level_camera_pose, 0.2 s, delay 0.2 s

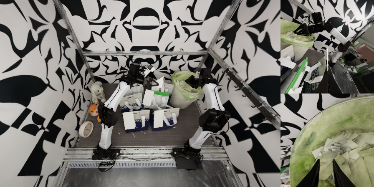R 422 604 621, -13 68 72, 81 49 -32, 31. L 120 488 476, 96 10 -26, -15 -58 -80, 0. Camera 893, 1 78 63, 100 -1 0
R606651405487568572581549468031 L530622369596510474485442420000

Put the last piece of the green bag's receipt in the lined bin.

R600642402479557579578558478032 L530622369596510474485441420000
